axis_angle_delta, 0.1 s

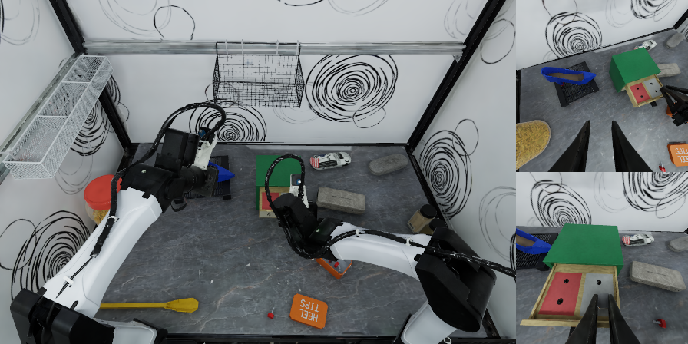R 368 -53 156, 88 -1 -48, 1 -100 4, 15. L 356 176 285, 66 -24 -71, -34 -94 0, 30. Camera -117 58 861, 64 -1 -76, 0 -100 1

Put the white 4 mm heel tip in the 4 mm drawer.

right position: 0.3 0.2 0.8; rotation: 0.40 -0.84 -0.37 4.2; gripper: 0.0
left rotation: 0.34 0.94 -0.05 0.1; gripper: 3.0
